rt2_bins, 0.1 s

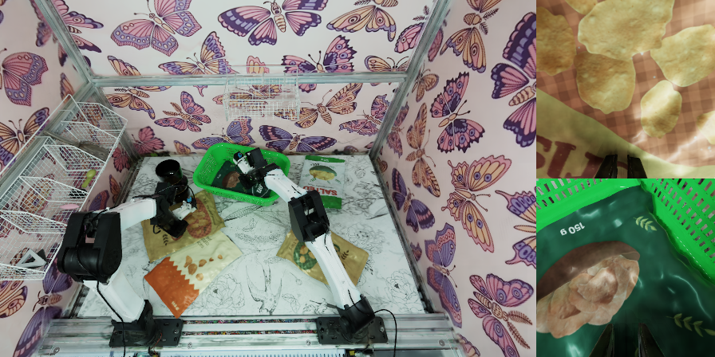R 572 41 38, 49 46 -74, 69 -73 0, 21. L 329 270 21, 13 -11 -99, -55 -84 2, 6. Camera -124 -62 888, 63 0 -77, -1 -100 -1

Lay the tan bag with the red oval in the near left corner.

0 126 129 142 129 127 130 195 128 128 128 128 128 128 243
